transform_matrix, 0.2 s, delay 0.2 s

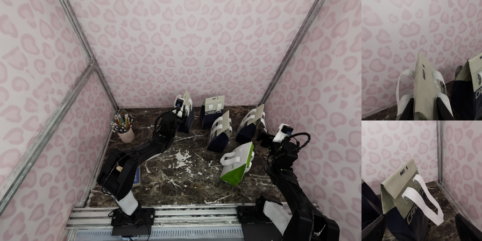R 339 -394 237, 98 -19 -8, -20 -97 -14, 89. L 473 60 291, 94 -33 -3, -33 -93 -14, 28. Camera -103 70 877, 63 0 -77, -2 -100 -1
right matrix: 0.054 -0.199 0.978 0.339 -0.150 -0.970 -0.189 -0.394 0.987 -0.136 -0.082 0.237; gripper: 0.089
left matrix: -0.020 -0.327 0.945 0.473 -0.146 -0.934 -0.326 0.060 0.989 -0.144 -0.029 0.291; gripper: 0.028

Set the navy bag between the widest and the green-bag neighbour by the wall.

right matrix: 0.053 -0.199 0.979 0.339 -0.150 -0.970 -0.189 -0.394 0.987 -0.136 -0.082 0.237
left matrix: -0.066 -0.674 0.735 0.526 -0.131 -0.725 -0.676 0.070 0.989 -0.141 -0.040 0.286; gripper: 0.000
